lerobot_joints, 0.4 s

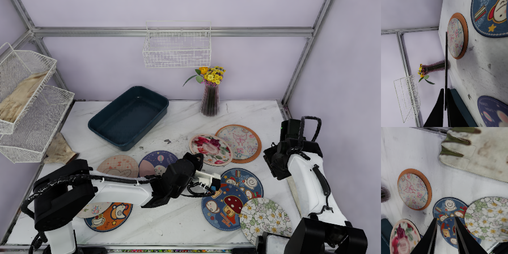R joints -13 70 55 -53 -1 57, 268 -358 144, 36 -7 -93, -87 -37 -31, 29. L joints -63 107 56 29 -31 85, 302 -104 143, 81 -48 -33, -23 27 -94, 2. Camera -129 -74 824, 64 1 -76, 0 -100 0
{"right_j1.pos": -13.0, "right_j2.pos": 69.7, "right_j3.pos": 55.0, "right_j4.pos": -53.3, "right_j5.pos": -0.6, "right_j6.pos": 56.6, "right_grip.pos": 31, "left_j1.pos": -63.5, "left_j2.pos": 107.3, "left_j3.pos": 56.3, "left_j4.pos": 28.7, "left_j5.pos": -31.1, "left_j6.pos": 85.4, "left_grip.pos": 3}

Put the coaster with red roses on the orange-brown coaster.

{"right_j1.pos": -13.0, "right_j2.pos": 69.7, "right_j3.pos": 55.0, "right_j4.pos": -53.3, "right_j5.pos": -0.6, "right_j6.pos": 56.6, "right_grip.pos": 32, "left_j1.pos": -63.8, "left_j2.pos": 119.6, "left_j3.pos": 69.6, "left_j4.pos": 27.6, "left_j5.pos": -35.5, "left_j6.pos": 83.1, "left_grip.pos": 0}
